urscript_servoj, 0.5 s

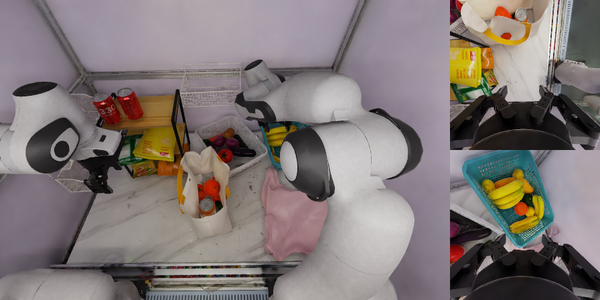R joints 7 19 1 -102 -26 111 -2, 610 -314 230, -7 -41 -91, -39 -82 41, 85. L joints -2 -47 -3 -153 -2 106 43, 304 277 339, 0 0 -100, -100 1 0, 76. Camera -33 -81 881, 63 1 -77, -1 -100 -2
servoj([0.1152, 0.3286, 0.0167, -1.7887, -0.4511, 1.9390, -0.0316]) # right
rq_move(0) # right
servoj([-0.0271, -0.8170, -0.0485, -2.6706, -0.0382, 1.8516, 0.7426]) # left
rq_move(26) # left

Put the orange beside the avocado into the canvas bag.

servoj([0.0659, 0.5067, 0.0037, -1.6820, -0.5220, 2.0241, -0.2378]) # right
